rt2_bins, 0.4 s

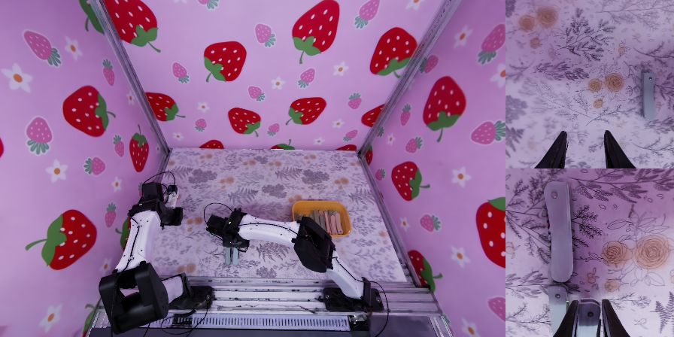R 204 123 40, 25 3 -97, 0 -100 -3, 21. L 261 368 126, 36 -1 -93, -1 -100 1, 34. Camera -104 52 895, 63 1 -78, 1 -100 0

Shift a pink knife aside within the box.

0 127 127 127 128 128 128 156 128 128 128 128 128 128 162
